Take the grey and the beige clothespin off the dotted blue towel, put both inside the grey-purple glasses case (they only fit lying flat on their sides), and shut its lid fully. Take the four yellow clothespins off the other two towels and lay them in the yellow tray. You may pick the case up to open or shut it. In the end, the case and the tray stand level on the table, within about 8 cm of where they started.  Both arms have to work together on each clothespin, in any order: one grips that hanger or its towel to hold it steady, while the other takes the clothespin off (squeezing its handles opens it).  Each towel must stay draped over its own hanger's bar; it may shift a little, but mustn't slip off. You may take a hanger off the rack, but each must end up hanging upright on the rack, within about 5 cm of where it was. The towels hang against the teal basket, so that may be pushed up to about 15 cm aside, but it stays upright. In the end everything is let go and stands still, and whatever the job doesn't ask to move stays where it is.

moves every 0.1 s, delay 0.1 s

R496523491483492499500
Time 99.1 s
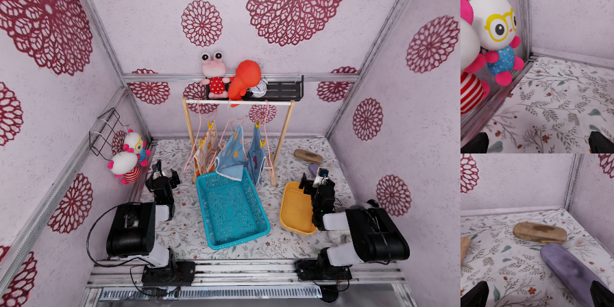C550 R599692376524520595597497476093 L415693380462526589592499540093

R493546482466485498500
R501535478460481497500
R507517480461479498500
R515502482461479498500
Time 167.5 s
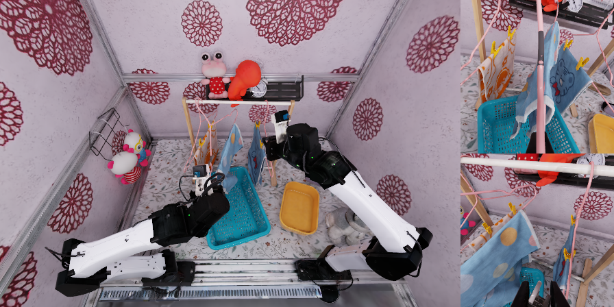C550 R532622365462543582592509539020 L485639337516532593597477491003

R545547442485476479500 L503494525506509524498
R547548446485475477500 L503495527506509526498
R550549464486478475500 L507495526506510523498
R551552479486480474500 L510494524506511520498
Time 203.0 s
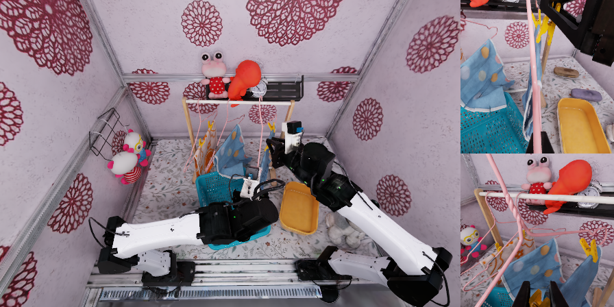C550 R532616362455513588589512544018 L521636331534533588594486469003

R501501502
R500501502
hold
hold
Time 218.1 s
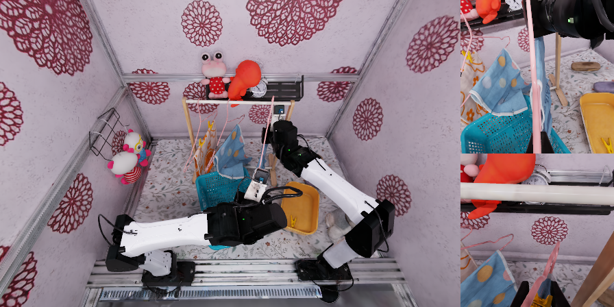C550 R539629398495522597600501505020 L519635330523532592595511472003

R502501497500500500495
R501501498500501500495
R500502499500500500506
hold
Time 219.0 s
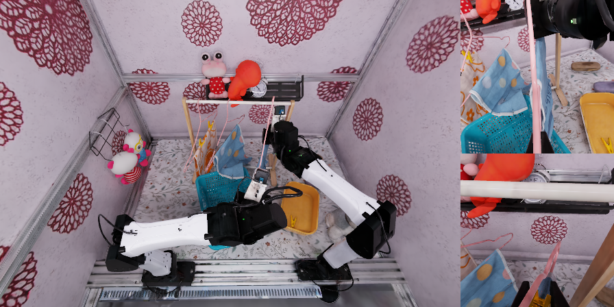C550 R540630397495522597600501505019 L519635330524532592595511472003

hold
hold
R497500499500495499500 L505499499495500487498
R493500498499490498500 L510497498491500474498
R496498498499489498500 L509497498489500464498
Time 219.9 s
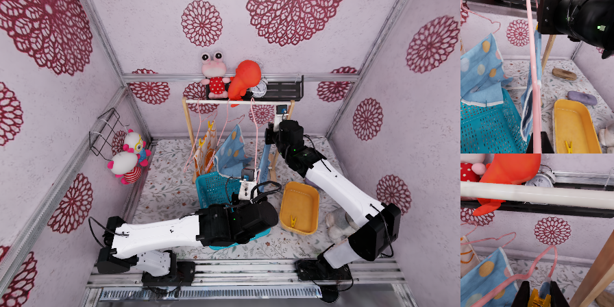C550 R541629397489523597599499512019 L520636330534532588593474473003

R497484496499496499500 L500498501494500481498
R498477496 L500498502496500487498
R498476496 L500498501497501491498
R498473496 L499498501498501494498
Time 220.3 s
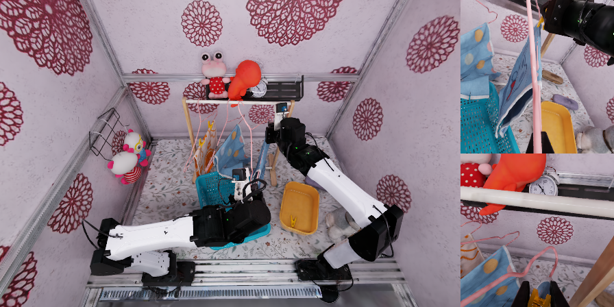C550 R540626395486524596599498515019 L520636330539530587587458476003

R496472497501498501500 L499499500498501496498
R496481499 L500499500498501496498
R495493501 L500499500499501497498
R495504503
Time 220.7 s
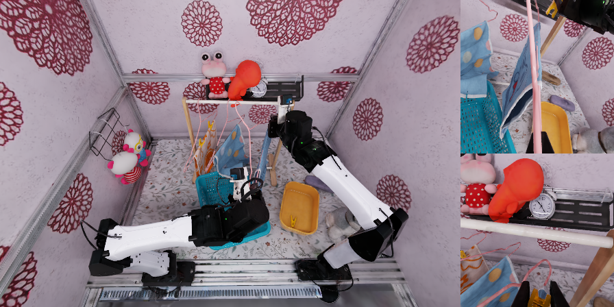C550 R541617394486520597599500515019 L519636330540530587586454477003

R495505503
R495503504
R495502504
R495501504
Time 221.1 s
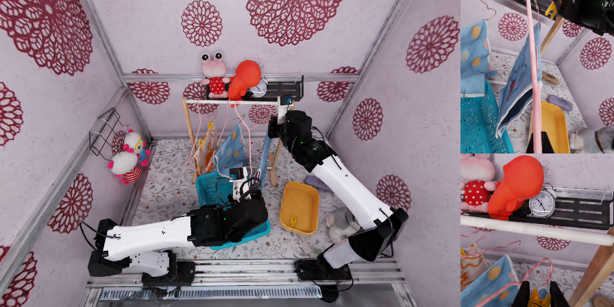C550 R541617394486522597599499515019 L520636330541530586585453476003

R496500502
R498499501
hold
hold
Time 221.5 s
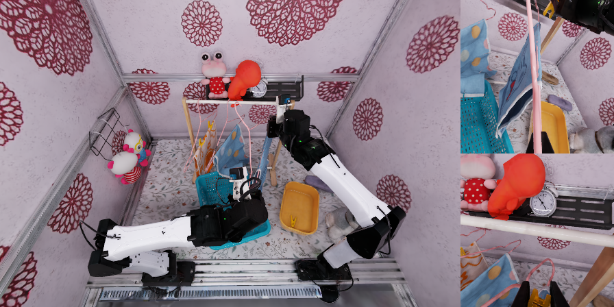C550 R540618395486523596599499515019 L520636330541530586585453476003

hold
hold
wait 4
R508501493500498500500
R515502486499496499500
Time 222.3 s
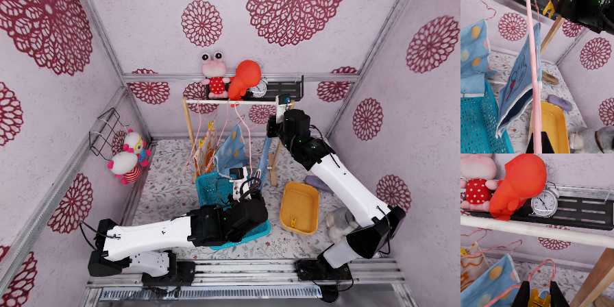C550 R540618395485523596599499516019 L520636330541530586585453476003

R530506474497495498500
R543506464497495498500
R540512453494493497500
R531521448491489496500
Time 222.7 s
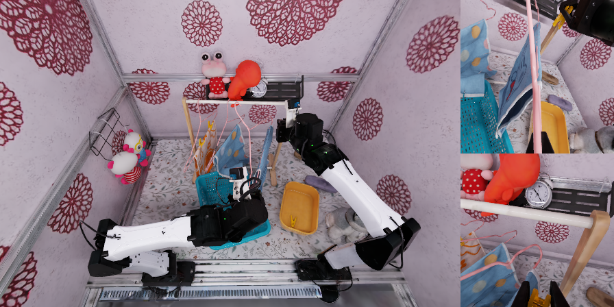C550 R549620389482526595598499519019 L520636330541530586585453476003

R520536441486484494500 L498502504502499509498
R516550436482481492500 L497504508503499517498
R516557431479481491500 L500502514505497525498
R515557428479480491500 L504499518506496528498
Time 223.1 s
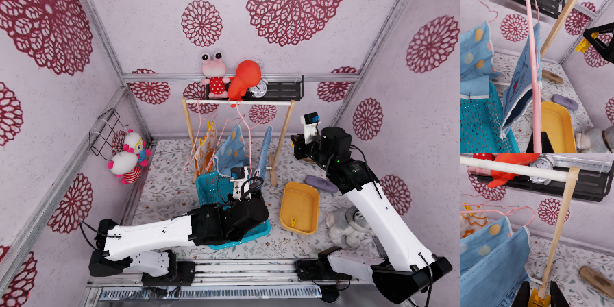C550 R559626371473536589595497530019 L519636331538532587588460476003

R518556429479483492500 L506497521507495530498
R521558431479487492500 L505497522507495531498
R524562438478495494500 L506496522507495529498
R527565444477502495500 L507495520506495527498
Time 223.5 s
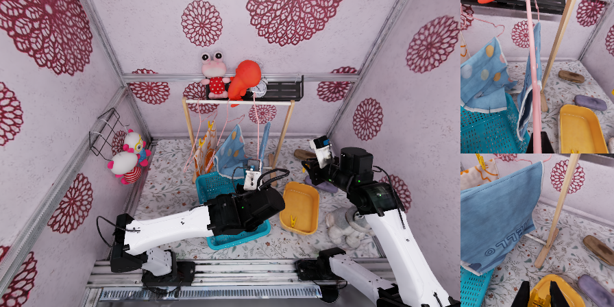C550 R568640349467554577591497542019 L523635339525535590597489478003

R527568453477511496500 L507497519505495521498
R527569461477518497500 L507499519503495517498
R523570470478524498500 L507505524502493512498
R521569477480530499500 L509508528501492509498
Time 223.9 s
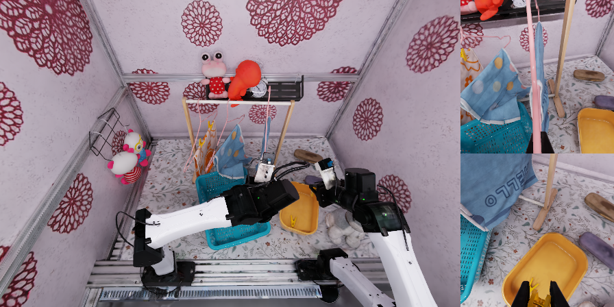C550 R575656338476568569595500533019 L526634344516535592598504481003

R516565486483530499500 L510512529500491506498
R514562493485530499500 L510514529499491505498
R513559500489527498500 L510513527499491503498
R511558506493524498500 L510512527500492502498
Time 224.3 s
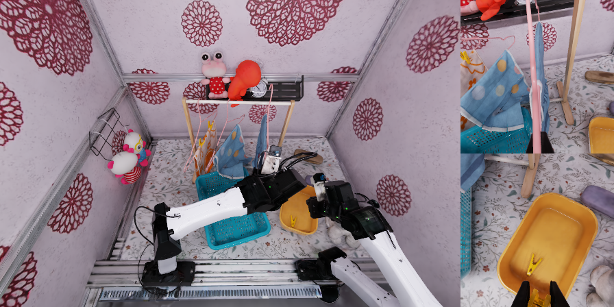C550 R576676333490581558599503512019 L530638354507537593599510488003

R509555510497519498500 L509509524500492500498
R507551512500514499500 L509507521501492498498
R507549511501510499500 L508510514502492497498
R508550508501507499500 L505517507502492497498
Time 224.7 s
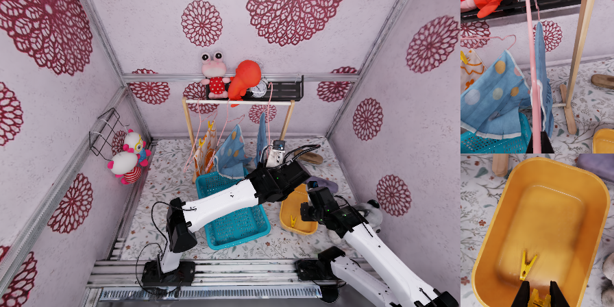C550 R578695334501586551600501497019 L534641361502537593599511494003

R507541507501506499500 L505527502501492498498
R506532507502505499500 L506535501501492499498
R506524505502504499500 L508543500501493501498
R508524501501504498500 L510547500500493502498
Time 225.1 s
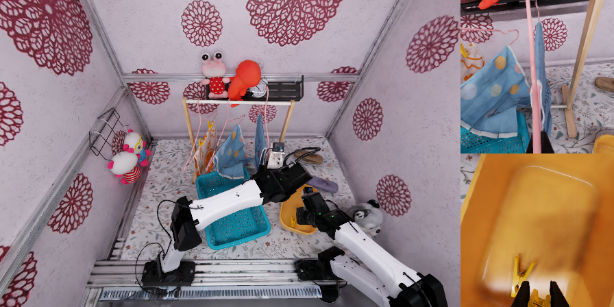C550 R578708335503587549600500495019 L534647363497537593600509500003

R508518498500504498500 L510541499500494502498
R508513497500503498500 L509533498501495501498
R507507498500503498500 L506521496502496501498
R508507497500503498500 L503512496502497500498
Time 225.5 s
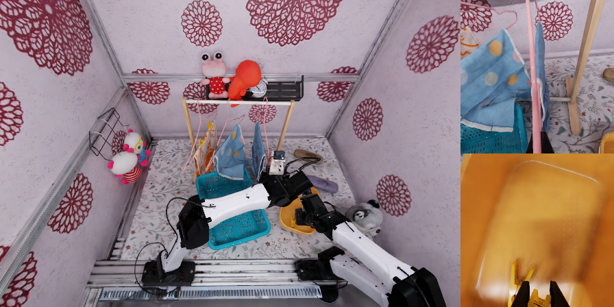C550 R578711336503587549600500494019 L536659364492539592599511504003

R508508496499503498500 L503508497502498500498
R508508495499503498500 L502508497502498501498
R507506495499502498500 L502508497502498502498
R504503497 L501507497502498502498
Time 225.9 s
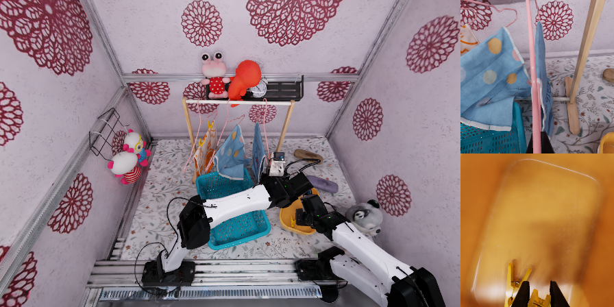C550 R580713335504587548600499493019 L537659363492538592599510505003

R502500499 L501507497
L501506498
L499504499
L498502500
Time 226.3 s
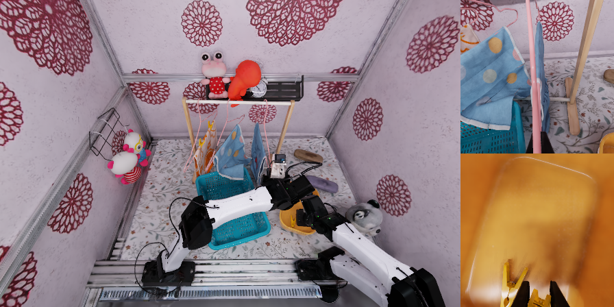C550 R580713335505587549600498492019 L537660363491537593599510506003

hold
hold
hold
hold
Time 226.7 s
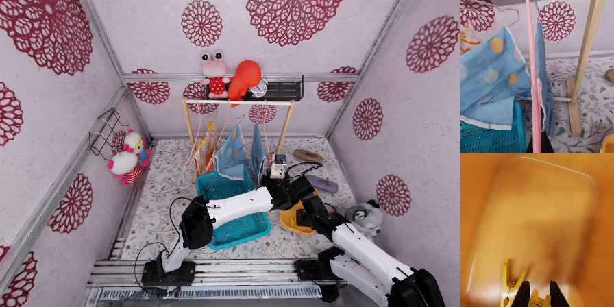C550 R580713335505587549600498492019 L537661363490536593599511506003

hold
hold
hold
hold
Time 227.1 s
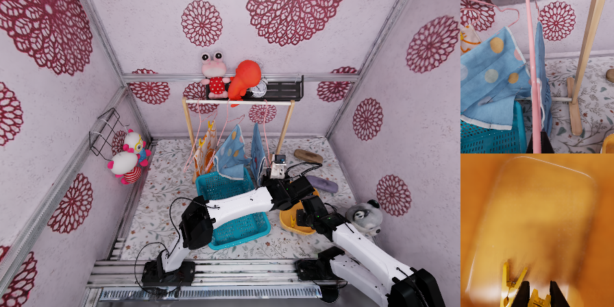C550 R580713335505587549600498492019 L537661363490536593599511506003

hold
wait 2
L500500500499500500517
L500500499499500500517
L501500499499500500535
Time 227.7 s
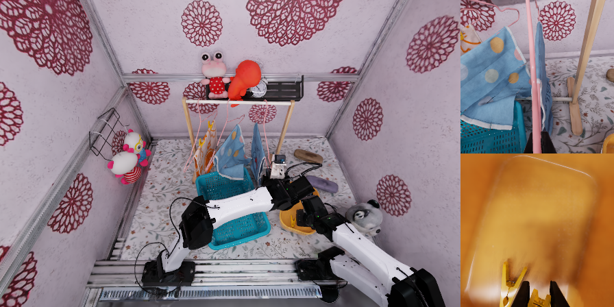C550 R580713335506587549600498492019 L537661363490536593599512506012

L502499499500500499523
R500500500500500500514 L502499500500500498528
L502499500500500498517
R500501500500500500510 L495497487499498501509
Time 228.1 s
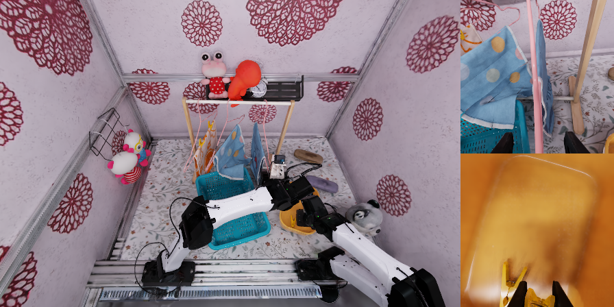C550 R580713335506587549600498492027 L536661363489537592599513507053

L488495474498496504500
R500501500500500500506 L493488459499498503500
R500500501500500500505 L498484451
R504495489495501498500 L505483453501501499500
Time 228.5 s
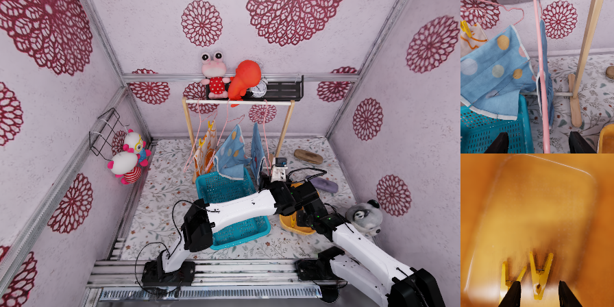C550 R580713335506587548600498492036 L537657355489537592599511507057

R508490477491501496500 L509483459502502496500
R503465480493498497500 L495489471502503498500
R496441489499494499500 L486492481503505499500
R487428497505484502500 L460495489503507502500
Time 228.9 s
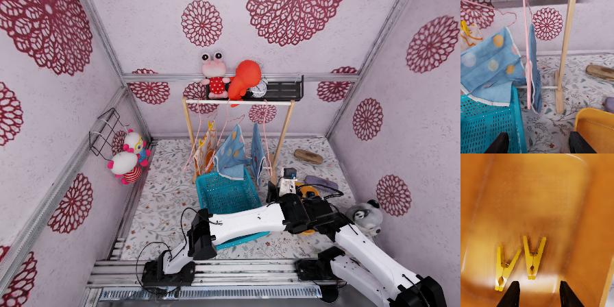C550 R581708331507590544600496492037 L541653341495536593600507503057

R483430497507476504500 L443486493503509500500
R481443492508465505500 L428479496504512498500
R479450491511458506500 L425480499504514498500
R483454493515456506500 L426492502502516500500
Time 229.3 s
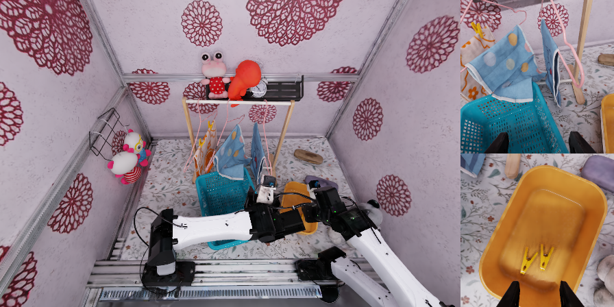C550 R578685332491583555599502514037 L516653337502534594599514493057

R485453496519455506500 L432500503501519502500
R489454501520460505506 L441506504500524502496
R490456504519464505506 L447508503500528502500
R489464505516471504500 L450504506502529500493
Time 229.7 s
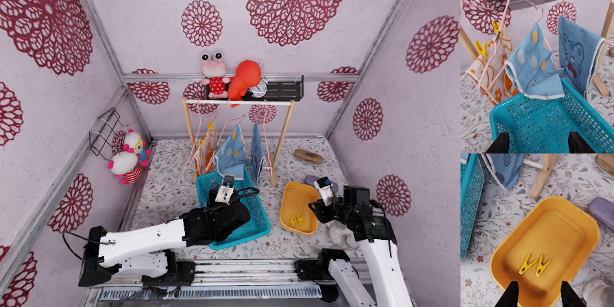C550 R580674332474574562593502537041 L491655338512535593597515482055

R489470505513477504500 L452501507504529498500
R487479502509483503500 L451499512507522498495
R487483500507487503500 L452499513508517500500
R489487500505491502500 L466499511507513501500
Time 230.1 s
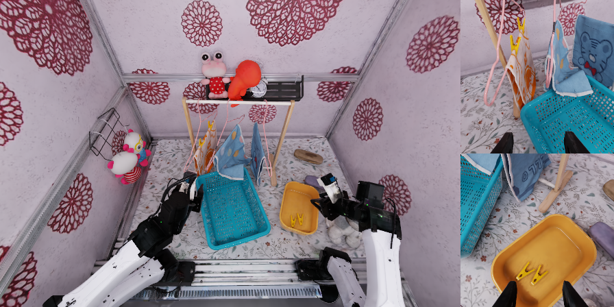C550 R580669334463568563586500551042 L463656344519532593597510477048

R492488500504493502500 L477501509505510502500
R493488500504495502500 L501497503506514501500
R493489500504495502500 L511494500506514501500
R495491500503496502500 L516493498506512500500
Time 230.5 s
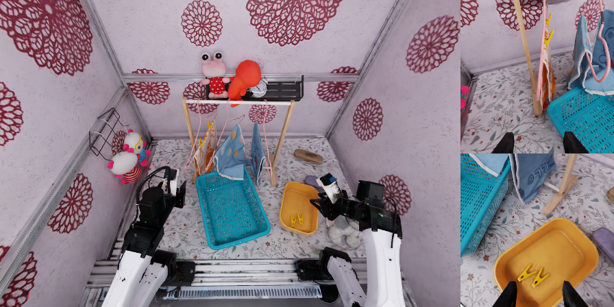C550 R579668334460567562584499555042 L450658347516532593597511479048

R496495500502498502500 L513493499506509500500
R498497500 L510493499506507500500
L508493500506506500500
L507493499505505500500
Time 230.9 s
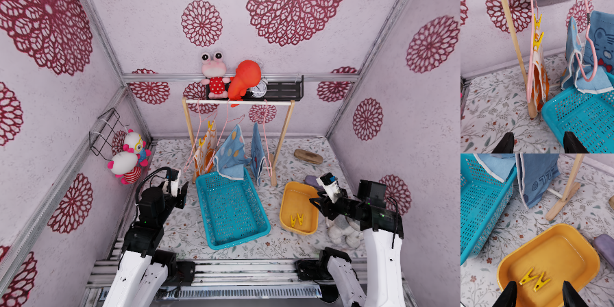C550 R578666334457565563582499557042 L452657347522531593596512474048

L504494500504503500500
L502496500503501500500
hold
hold
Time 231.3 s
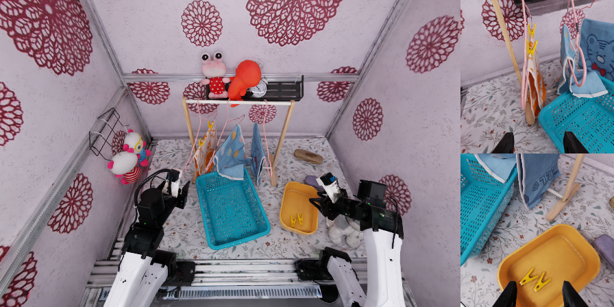C550 R578666334457565563582500557042 L454656347525527593595513470048

hold
L498501500
L498501500
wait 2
L498500509498500501500
L497499519498501502500
L494500532497499502500
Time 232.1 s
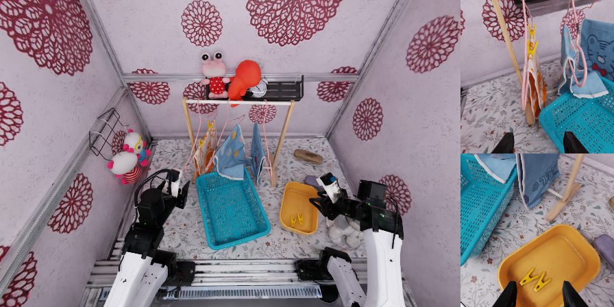C550 R578665333457564563582500557042 L453656348525528593595513471048

L494496539498499502500
L500491539
L504488537505501500500
L508492534505502499500
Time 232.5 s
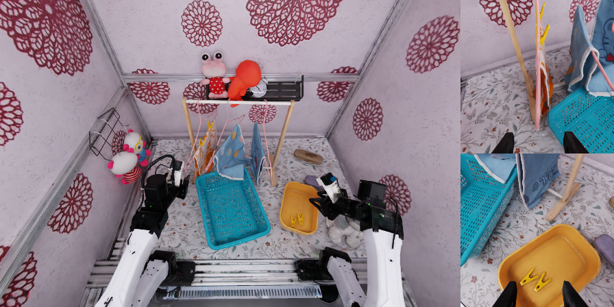C550 R578665333457564563582500557042 L451663359521538590595513472048

L510493533505502499500
L510495529504501499494
L510495526503501500494
L507489517504501499500
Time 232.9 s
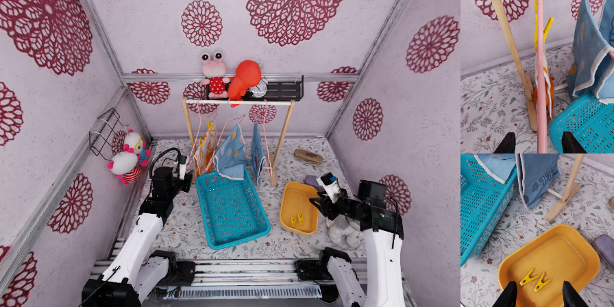C550 R578665334457564563582500557042 L453668368522540589595512471043

L503485512504500499500
L502483507505500499500
L501484506504500499500
L501487505503500499500
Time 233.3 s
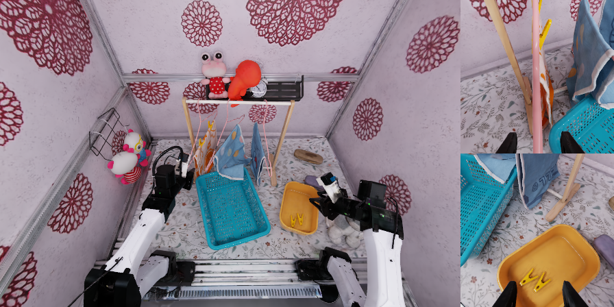C550 R578665334457564563582500557042 L454668371523539589595513470042

L501488505
L501490504
L501495502
hold
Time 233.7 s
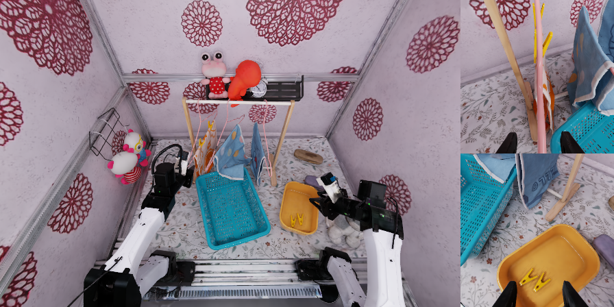C550 R578665334457565563582499557042 L455665372523537590595513470042

hold
hold
L500501500500500500460
L500501500500500500460
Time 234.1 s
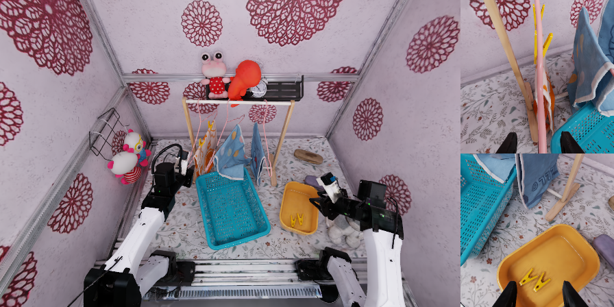C550 R578665334457565563582499557042 L455665372523537590595513470031

L501501500500500500481
hold
hold
hold
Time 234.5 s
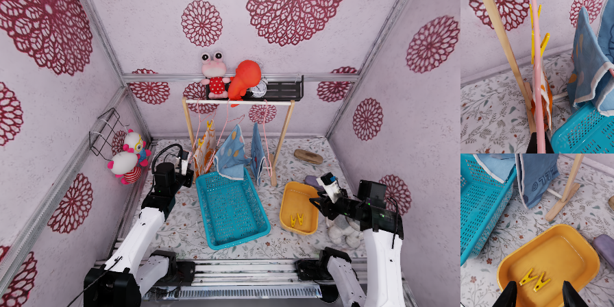C550 R578665334457565563582499557042 L455665372523537590595513470003

R500492504498507500500 L499498498498500500498
R500483508495514501500 L499495496495500500498
R487461514500514502500 L498482496495499500498
R478440521505514502500 L498471497497499500498
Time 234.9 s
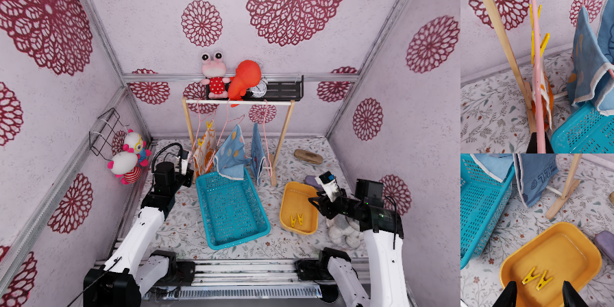C550 R576664334459567563585501553042 L455664372523538589595513470003

R460429523512511506500 L496467495499497500498
R450425525516510510500 L495468492500496500498
R440430522519510516500 L495477480500493500498
R436432522521510521500 L495481469500492500498
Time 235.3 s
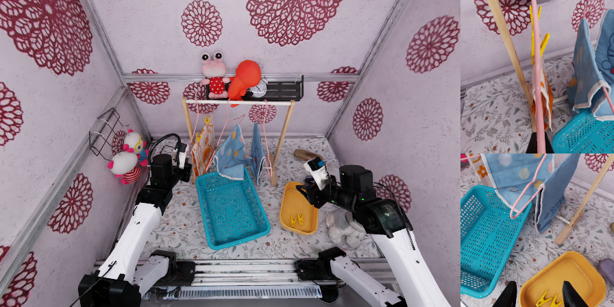C550 R558645337454558567582499557042 L454655371521540589595513472003

R434441518523509525500 L493481457502489500498
R434445515524509528500 L489481452503486500498
R434454512524508530500 L485485447504483501498
R435459509523508531500 L480490444504479501498
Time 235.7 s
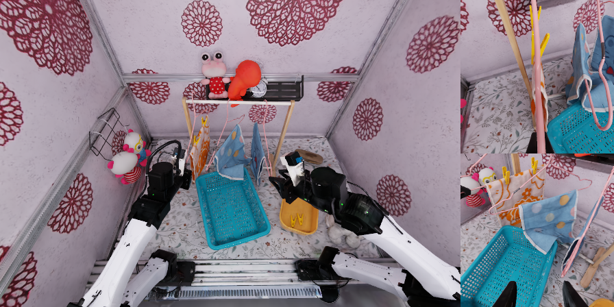C550 R533634338443537573579503561042 L455648358515537592597514479003

R436464508523507530500 L478496442503478500498
R436465506522506530500 L477501441503478500498
R436475506519505526500 L483501447503483500498
R434483506517504521500 L488496453505488500498
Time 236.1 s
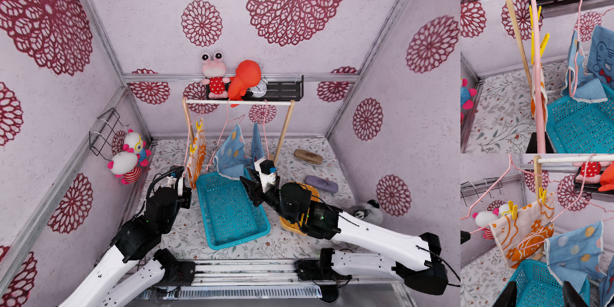C550 R508633337437512577578508562042 L458644338510531594598513485003

R437488509513503515500 L493487466506492500498
R440490513510503511500 L497482477507495501498
R454480513508503510500 L489488492507491502498
R465470511507503511500 L483494499506490503498
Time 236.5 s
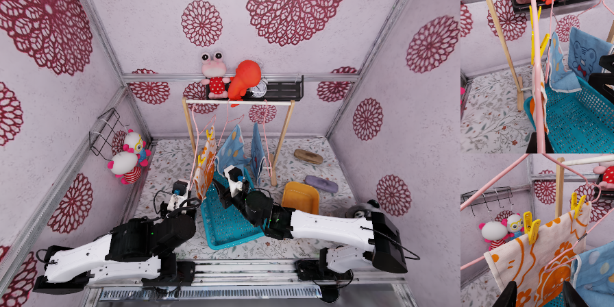C550 R486639340437502577577507563042 L466641325518530594597510478003

R483470506505502509500 L478497503506490503498
R493475503504502507500 L480495503505492503498
R498483501503502504500 L484494503505494503498
R499487501503502503500 L486495503505495503498
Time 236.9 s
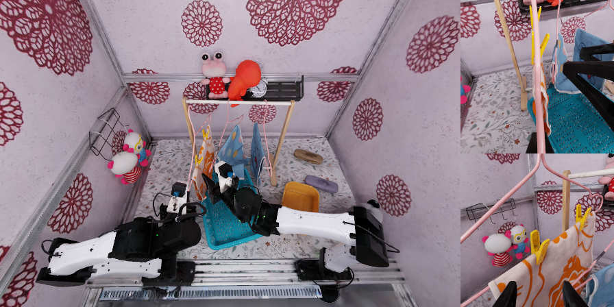C550 R480635342437496578577510563042 L464641325514529595598510483003

R499488501503502503500 L488495502504496503498
R498488500502501503500 L492497502503497502498
R498490500502501502500 L495499501
R498494500
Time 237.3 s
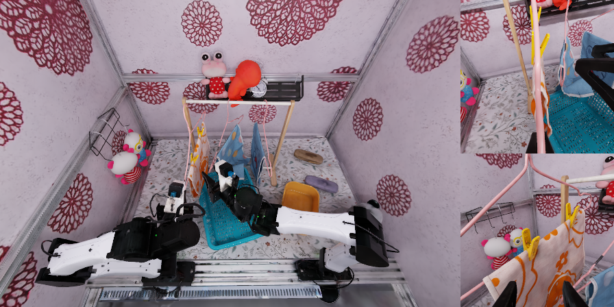C550 R480633342438494578578510562042 L461640326510526596598513487003

hold
hold
hold
hold
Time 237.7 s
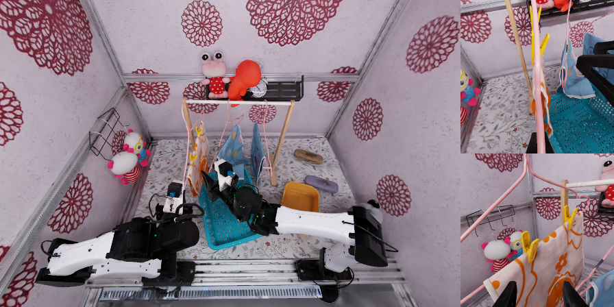C550 R479632343439493579578510562042 L461639326509525596598513487003

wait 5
R495503504494502502500
R491506509489503504500
R483500513486504506500
R479498516486504507500
